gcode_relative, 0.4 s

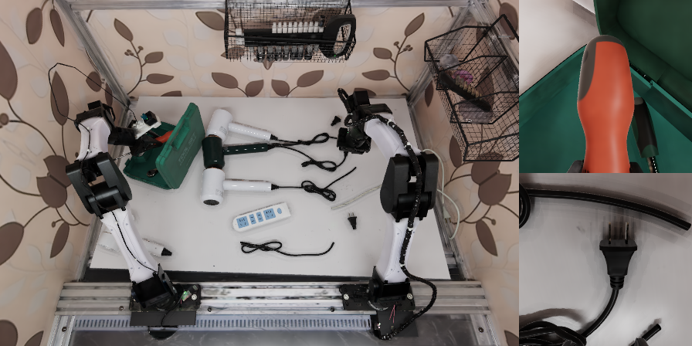R 461 -268 72, 18 -1 -98, -21 -98 -3, 32. L 488 380 96, 32 -64 -70, -91 -41 -4, 24. Camera -91 20 946, 47 1 -88, 0 -100 -2

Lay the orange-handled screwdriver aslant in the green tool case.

T1 G91 G1 X-0.1 Y-0.1 Z-0.3 A0.0 B0.2 C0.2 S31.8
T2 G91 G1 X10.1 Y-13.5 Z-15.1 A-0.1 B0.3 C4.5 S0.0
